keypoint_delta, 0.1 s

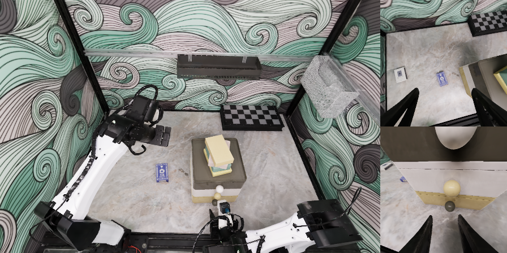R 124 802 257, -21 40 89, 98 4 21, 44. L -115 572 456, 16 80 57, 97 -4 -22, 91. Camera 877, 2 75 66, 100 -2 0

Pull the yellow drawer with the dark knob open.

R503520497507496504498491502 L500500500504500499496500501
